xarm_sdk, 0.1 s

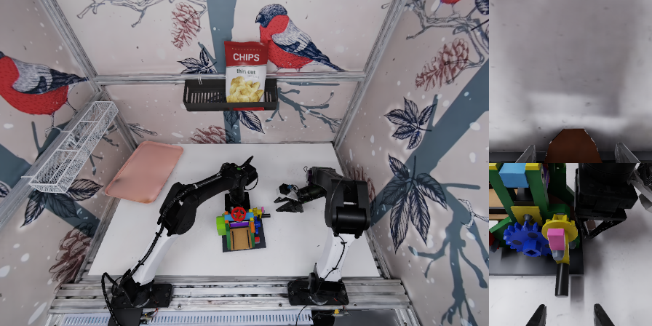R 301 -194 95, -8 84 -53, 100 10 0, 32. L 319 -26 20, -11 -1 -99, 7 -100 0, 60. Camera -127 -58 881, 64 0 -77, -1 -100 -1
right.set_servo_cartesian([301.0, -194.2, 95.5, -179.7, -57.8, 95.2])
right.set_gripper_position(278)
left.set_servo_cartesian([319.4, -25.6, 20.0, 179.9, 6.5, 4.2])
left.set_gripper_position(525)

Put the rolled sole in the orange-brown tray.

right.set_gripper_position(280)
left.set_servo_cartesian([319.1, -25.4, 19.7, 179.9, 6.5, 4.2])
left.set_gripper_position(418)
